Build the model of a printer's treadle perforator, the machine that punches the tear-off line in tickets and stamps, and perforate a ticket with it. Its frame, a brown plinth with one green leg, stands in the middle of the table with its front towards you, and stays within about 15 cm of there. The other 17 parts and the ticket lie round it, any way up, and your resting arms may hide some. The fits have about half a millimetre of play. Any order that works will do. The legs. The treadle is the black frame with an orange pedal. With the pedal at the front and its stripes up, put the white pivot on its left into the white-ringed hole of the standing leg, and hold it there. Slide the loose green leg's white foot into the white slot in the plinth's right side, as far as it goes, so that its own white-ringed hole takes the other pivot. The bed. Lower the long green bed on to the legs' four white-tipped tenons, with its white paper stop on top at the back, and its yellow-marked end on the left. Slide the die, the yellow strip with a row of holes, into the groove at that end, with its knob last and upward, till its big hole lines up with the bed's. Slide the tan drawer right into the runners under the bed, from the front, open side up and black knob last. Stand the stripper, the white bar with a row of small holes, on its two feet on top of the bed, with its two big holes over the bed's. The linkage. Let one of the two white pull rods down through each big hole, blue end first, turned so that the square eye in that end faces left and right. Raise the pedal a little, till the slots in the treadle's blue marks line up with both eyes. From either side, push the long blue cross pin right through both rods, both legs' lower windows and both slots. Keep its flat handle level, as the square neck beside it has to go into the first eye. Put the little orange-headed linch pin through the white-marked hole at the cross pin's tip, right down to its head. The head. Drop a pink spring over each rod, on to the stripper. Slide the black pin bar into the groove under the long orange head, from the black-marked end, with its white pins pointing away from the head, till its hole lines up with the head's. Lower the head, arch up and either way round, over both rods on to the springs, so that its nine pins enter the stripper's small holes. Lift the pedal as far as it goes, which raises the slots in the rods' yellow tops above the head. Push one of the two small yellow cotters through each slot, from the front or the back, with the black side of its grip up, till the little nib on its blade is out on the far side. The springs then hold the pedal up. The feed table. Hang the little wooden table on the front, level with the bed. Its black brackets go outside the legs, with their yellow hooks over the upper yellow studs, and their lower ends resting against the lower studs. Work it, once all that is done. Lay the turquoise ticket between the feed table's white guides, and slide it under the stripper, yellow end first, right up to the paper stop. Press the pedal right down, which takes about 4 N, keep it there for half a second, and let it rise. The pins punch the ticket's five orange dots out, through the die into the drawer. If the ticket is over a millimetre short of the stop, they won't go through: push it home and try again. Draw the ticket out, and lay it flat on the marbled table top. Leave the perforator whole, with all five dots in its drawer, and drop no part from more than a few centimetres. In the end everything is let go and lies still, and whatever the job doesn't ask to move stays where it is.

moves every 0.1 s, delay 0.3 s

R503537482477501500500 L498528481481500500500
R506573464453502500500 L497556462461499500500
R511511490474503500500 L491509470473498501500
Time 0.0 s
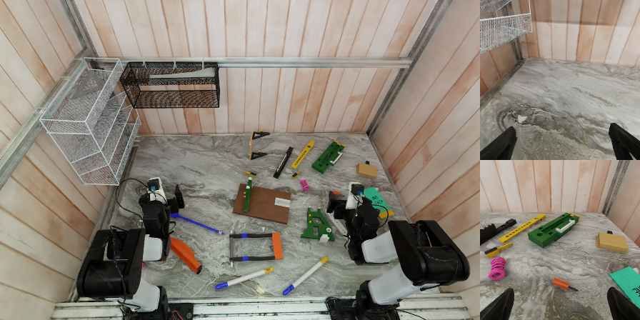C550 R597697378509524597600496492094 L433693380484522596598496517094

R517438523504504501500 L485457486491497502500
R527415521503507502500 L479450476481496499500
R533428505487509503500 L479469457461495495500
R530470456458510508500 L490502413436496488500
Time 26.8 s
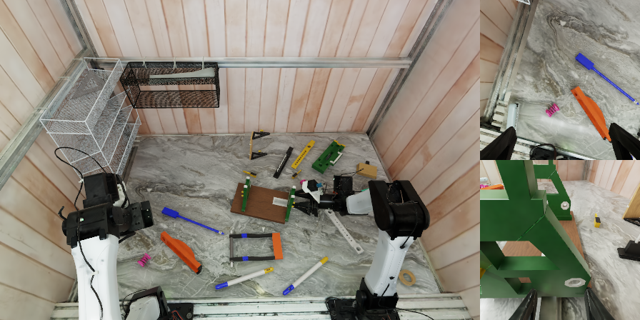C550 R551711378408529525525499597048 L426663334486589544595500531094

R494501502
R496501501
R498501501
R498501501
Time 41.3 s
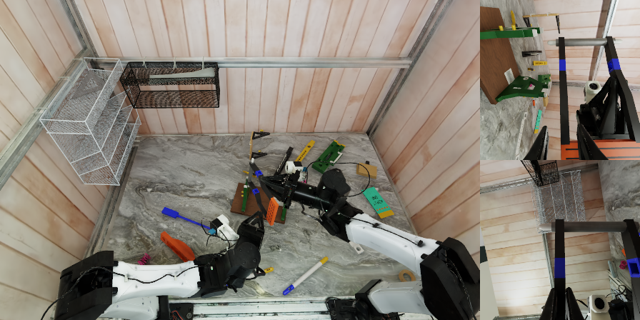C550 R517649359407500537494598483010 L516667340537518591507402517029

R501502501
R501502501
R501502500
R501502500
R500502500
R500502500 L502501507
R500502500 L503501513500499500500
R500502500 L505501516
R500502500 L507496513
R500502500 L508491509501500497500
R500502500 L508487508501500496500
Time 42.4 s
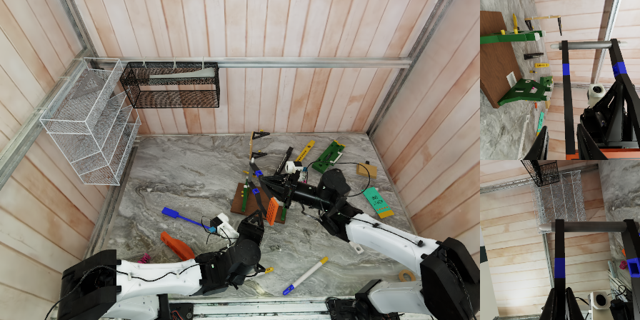C550 R517649359407500537494598483010 L516670343535520591509402518029

L510486508502501496500
R500502498 L510487509502501495500
R500501498 L510487510502501495500
R499501497 L511487509502502495500
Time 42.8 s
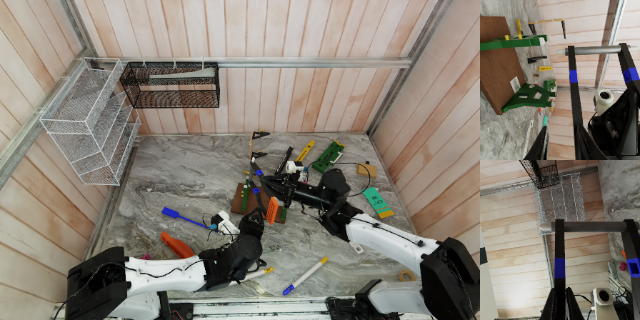C550 R517649360408500538493598483010 L516672346533522592511402519029

R498500496 L511486506501502495483
R498500496 L512485503501503495483
R497499495 L512486501501503496491
R497499495 L511489500501503497500
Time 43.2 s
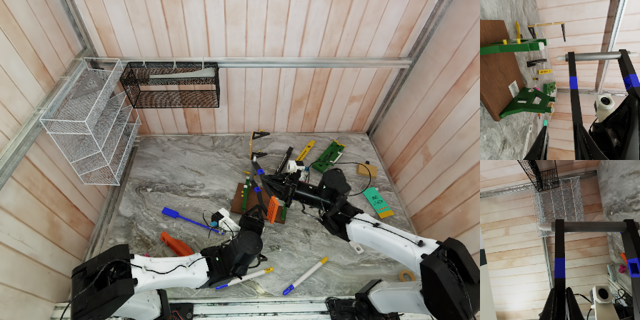C550 R518650361408501540494598484010 L516672349532521592511402519025

R498499496 L511489500501503497500
R498498496 L511489500501503496500
R497499496 L510489500501503496488
R497499495 L510490499501503496488
R497498495 L508494498500504497500
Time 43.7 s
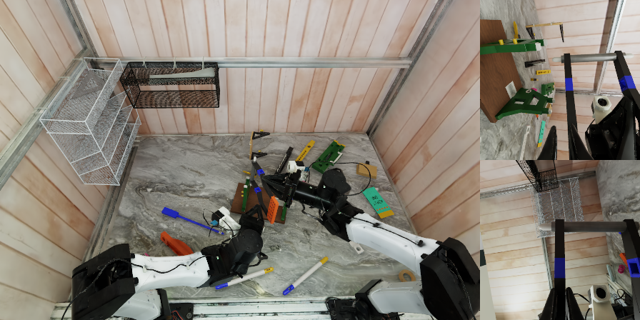C550 R518650361408501540494598483010 L516671349531520593510402518012

R496499494 L508496498500504498500
R496499494 L507496498500504498500
R497499495 L507496498500504498500
R497499495 L507496498500504498500
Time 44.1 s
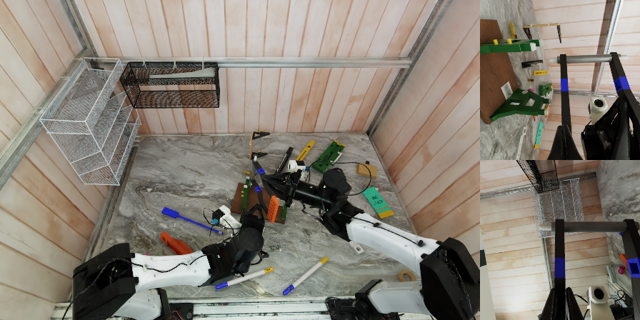C550 R519650361409501540494599484010 L516670350531519593509402517000

R496499494 L507496498500504498500
R497499495 L507496498500504498500
R496500495 L507496498500504498500
R496500494 L507496497500504497500
R497499494 L508496497500504497500
R496499495 L507496498500504497500
R497499495 L507496498500503497500
R497499495 L507496498500503497500
R497499495 L507496498500503497500
R497500495 L507496498500503497500
R497499495 L507496498500503498500
R497499495 L507496498500503497500
R497500495 L507496498500503497500
R497499495 L507496498500503498500
R497499495 L507496498500503497500
R497499495 L507496498500503497528
R497499495 L507496498500503497528
R496501495 L507495498500503497519
R496503494498498499491 L507493498500503496500
R496504494498498499491 L507493498500503496500
R496504495498498499491 L507493498500503496500
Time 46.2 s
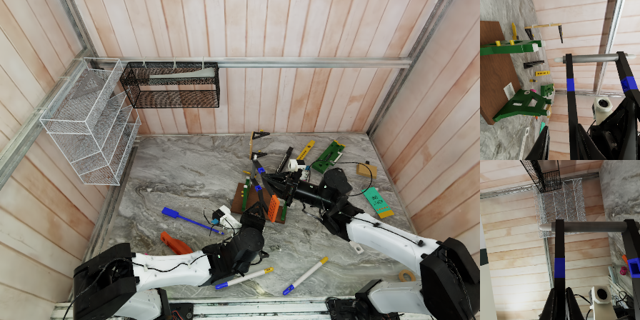C550 R519649361409500541493599485010 L516671350531520593510402518027

R496504495498498499491 L507493498500503496500
R496504495498498499491 L507493498500503496500
R496504495498498499491 L505492492500504496500
R496504494498498499491 L504491487500504496500
R496504494498498499491 L503491484500504496500
R497504495498498499491 L503491483500504496500
R498504497 L502493484500503497500
R507504508500504498491 L491497490
R508503512500507498491 L489499490500497500500
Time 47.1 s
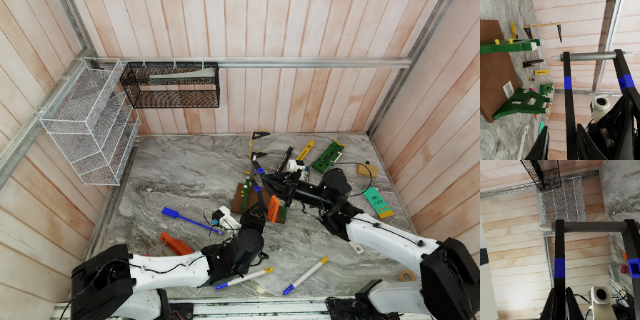C550 R517649359407500537493598483010 L518669348534520592509402517028

R508503513501507498491 L487500489500497500500
R508501513502507499491 L486501489500496501500
R507499510502506499491 L485505492499495502500
R505500509502505499491 L485506495499495502500
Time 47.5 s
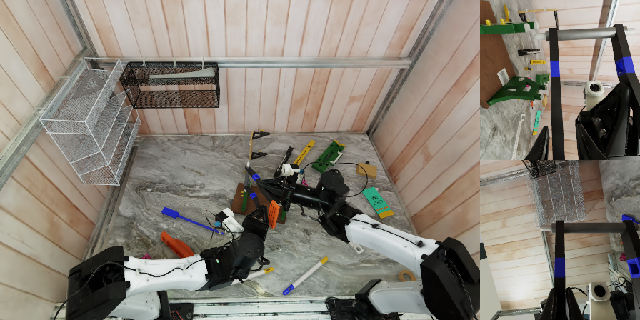C550 R515650356405501532494598480010 L520667344539518590507402517028

R503500506502504499491 L484507498499494502500
R501499502 L483507499500494503500
L483507499500494503500
R500498498 L483507499500494503500
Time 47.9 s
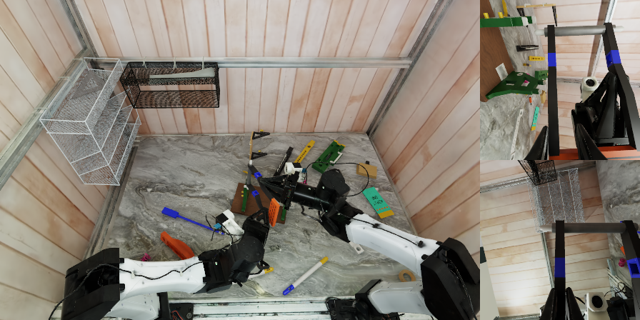C550 R517650358407502536494598482010 L520666342540518590506402517028

R499499498 L484507500500494503500
R499498497 L485508502500493503500
R499498497 L488508503500494503500
R499498497 L492507503500496503500
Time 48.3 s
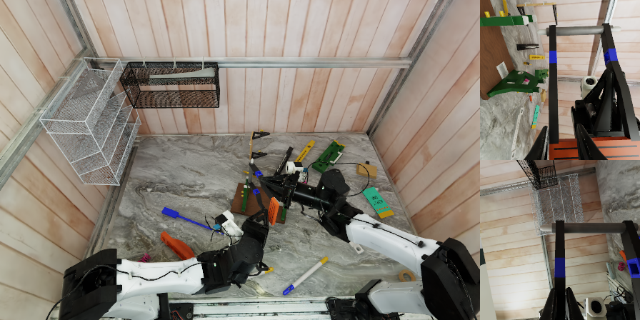C550 R517650359408502538495598483010 L520666341541518589506402517028

R499498498 L496504502
R500498498 L499502501
hold
hold
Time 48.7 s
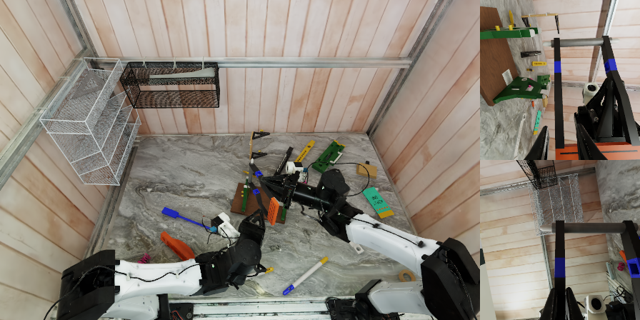C550 R517650359408502538495598483010 L517667342536519591507402517028

hold
hold
hold
L503503507500499500500
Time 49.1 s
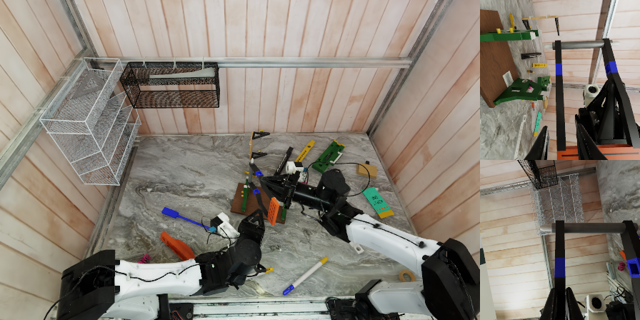C550 R517650359408502538495598483010 L516667342535518592507402517028

L505504512500498499500
L508504514
L508498514500498496500
L509491510501500494500
L510487509501500493500
L510486510501501493500
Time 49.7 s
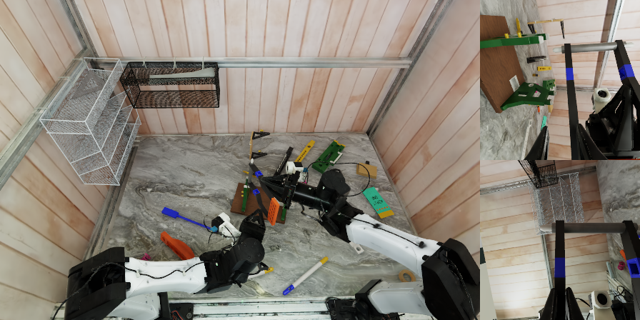C550 R517650359407502538495598483010 L516672344532521592511402519028

L511487511501501494500
L512488511502502494500
L513488510502502494500
R498500498 L513488508502503494484
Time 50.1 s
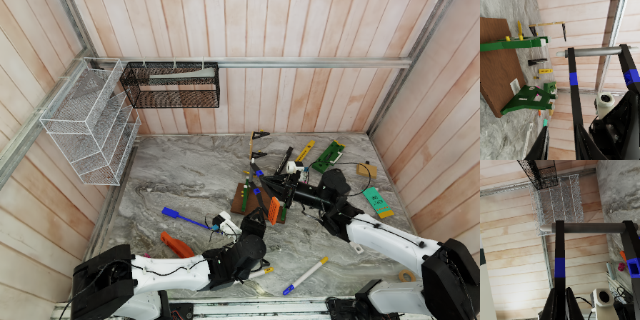C550 R518650360408502539495598483010 L516672347530521593510402519028

R497500496 L512487505501503495484
R497500496 L512488503501504496491
R497500496 L512490502501504497500
R497499496 L512490502501504497500
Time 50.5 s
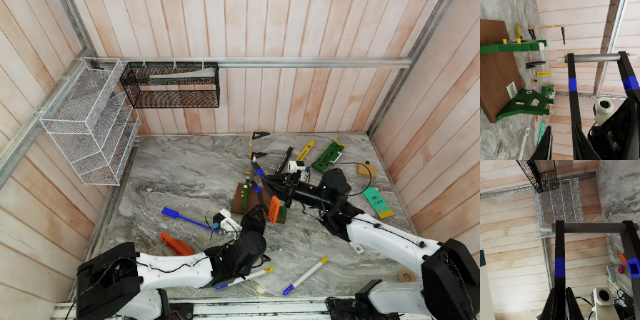C550 R518650361409502540495599484010 L516672349529520594508402519017

R497500496 L512491502501504497500
R497499496 L512491501501504497488
R496500495499497501491 L511491500501504497488
R496499494499496501491 L510495499500505498500
R496499494499496501491 L509497498500505498500
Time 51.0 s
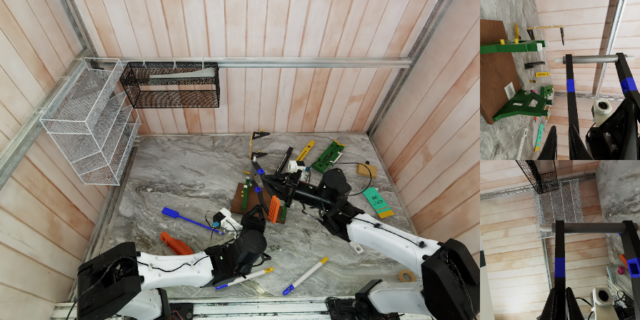C550 R519650361409502541495599484010 L517671350528519594507402518007

R496499494499496501491 L509497498500505498500
R496499494499496501491 L509497498500505498500
R496499494499496501491 L509497498500505498500
R496499494499496501491 L509497498500505498500
R496499494499496501491 L509497498500505498500
R496499494499496501491 L509497498500505497500
R496499494499496501491 L509497498500505497500
R496499494499496501491 L510497498500505497500
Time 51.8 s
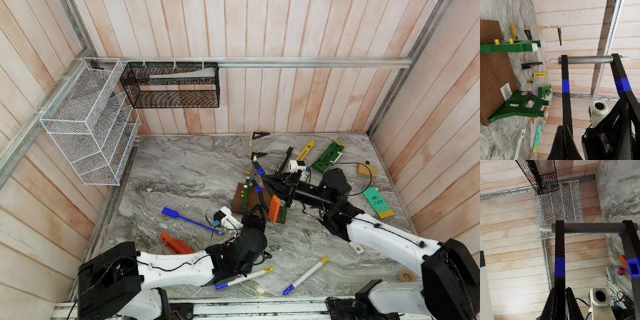C550 R519650361409502542495599484010 L517670350528519594507402518000

R496499494499496501491 L509497498500505497500
R496499494499496501491 L509497498500505497500
R496499494499496501491 L509497498500505497500
R496499494499496501491 L509497498500505497500
R496499494499496501491 L509497498500505497500
R496499494499496501491 L509497498500505497500
R496499494499496501491 L510497497500505497500
R496499494499496501491 L509497498500505497500
R496499494499496501491 L509497498500505497500
R496499494499496501491 L509497498500505497528
R495499494499496501491 L509497498500505497528
R495501494498496501491 L510496497500505497519
R495504493497496500491 L509494497500504496500
R495504493497496500491 L509493497500504496500
R495504493497496500491 L509494497500504496500
R495504493497496500491 L509494497500504496500
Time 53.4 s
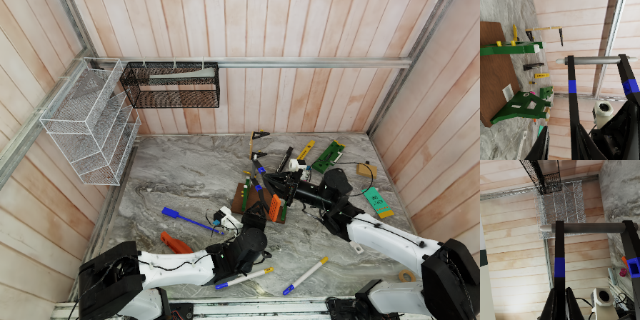C550 R519649361409500542493599486010 L517671351528520594508402518028

R495504493497496500491 L509494497500504496500
R495504493497496499491 L508492491500505496500
R495504493497496500491 L507492486500505496500
R495504493497496500491 L506491483500505496500
R495504494497496499491 L505492483500505496500
R496504495498497499491 L505492482500505496500
R496504497 L504494483500505496500
R497504499 L502495483499504496500
R498504500 L502495482499505496500
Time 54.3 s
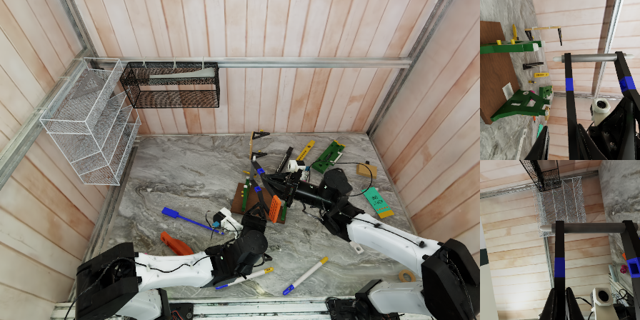C550 R518649360408500539493598484010 L517670349528519594508402518028

R499504502 L502495481499505496500
R505504509500504498491 L494497489
R508503513501507499491 L491500494
R507502513501507499491 L490503496
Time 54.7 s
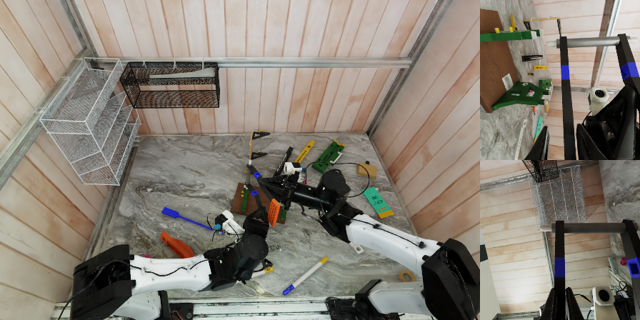C550 R516649356406500533494598482010 L519669345533519592508402518028

R506501511502506499491 L490504497500497500500
R505501509501505499491 L489504497500497500500
R503501506 L489503497500497500500
R501501502 L489503498500496500500
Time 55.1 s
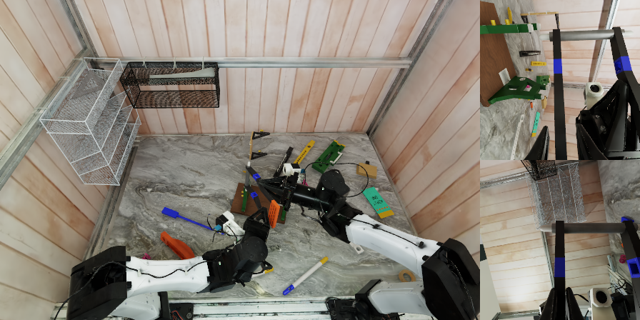C550 R516650357406501534494598481010 L520667343535519592506402518028

L490503500500496500500
L492504501500496501500
L494504501500497502500
L497502501
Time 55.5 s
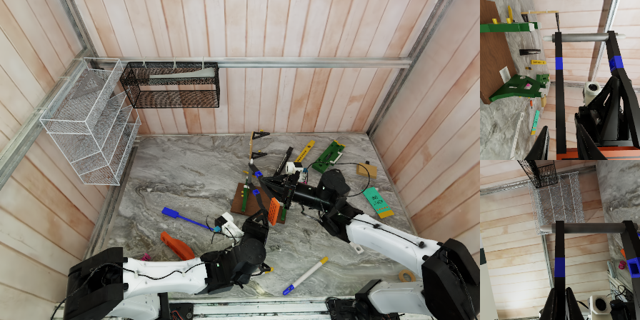C550 R517650359407501538494598482010 L519667342536518592505402518028

hold
hold
hold
hold
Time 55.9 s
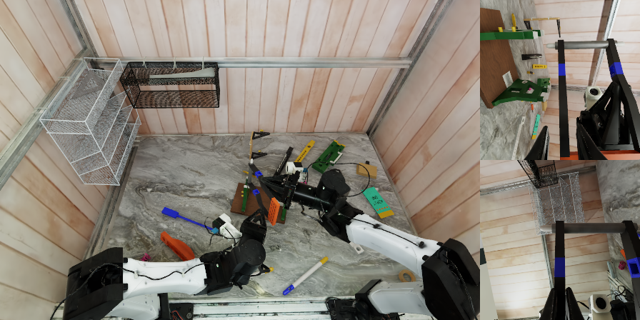C550 R517650359407501538494598482010 L517668343533518593505402518028

L503501506
L504501511500499500500
L505502514
L507501514
L509496510
L511492509501501497500
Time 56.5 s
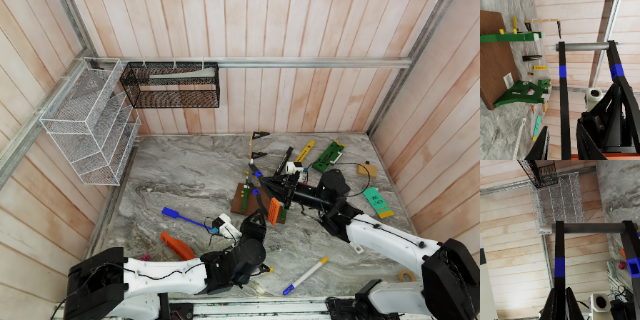C550 R517650359407501538494598482010 L517669343532519593506402518028

L511491511501501497500
L512491513501501497500
L511492513501502497500
R499500498 L512492511501503497500
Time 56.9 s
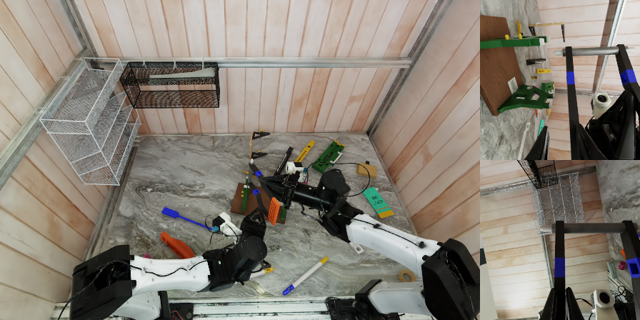C550 R517650359408501538494598482010 L517671346530521593508402519028

R498499497 L512492508502503497484
R498499497 L512492505502504497484
R498498497 L512492504501504497491
R498497497 L512495503501504498500
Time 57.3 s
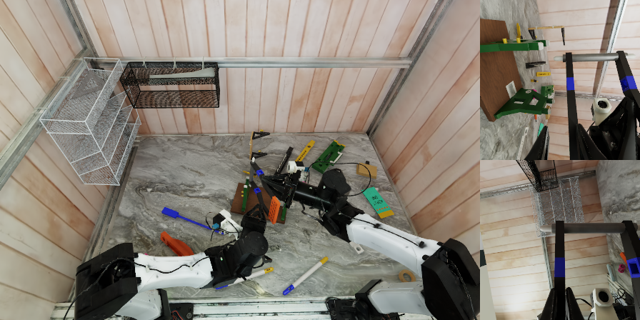C550 R518650360408502540495598483010 L517671348528521594507402519024

R498497497 L512495503501504498500
R498497497 L511495503501504498500
R497497495501497501491 L510495502500504498488
R496497494501496501491 L509495500500504498488
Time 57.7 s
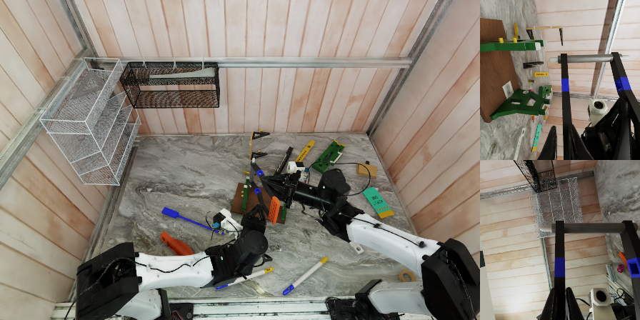C550 R518651360409503540495598482010 L517671349528519594506402519012

R495497493500496501491 L509497498500504499500
R495498493500496501491 L508496498500504498500
R495498493500496501491 L508496498500504498500
R495498493500496501491 L508496498500504497500
